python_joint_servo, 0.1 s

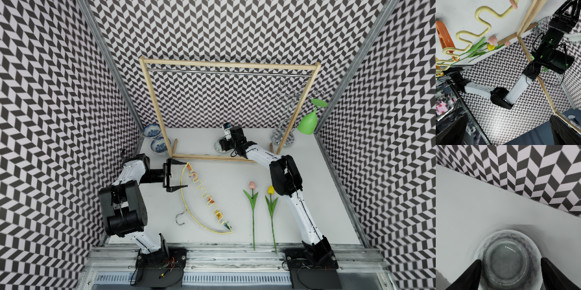R joints 29 147 118 -5 0 0, 595 33 67, 71 40 -58, 49 -87 0, 66. L joints 16 95 62 -68 74 -49, 293 224 190, 21 -94 -28, 88 5 47, 94. Camera -108 72 902, 62 0 -78, 0 -100 0
right.servo_j([0.504, 2.564, 2.063, -0.093, 0.006, -0.009])
right.gripper.move(0.066)
left.servo_j([0.284, 1.657, 1.089, -1.182, 1.297, -0.858])
left.gripper.move(0.094)

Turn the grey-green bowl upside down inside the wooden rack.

right.servo_j([0.505, 2.563, 2.065, -0.087, 0.005, -0.005])
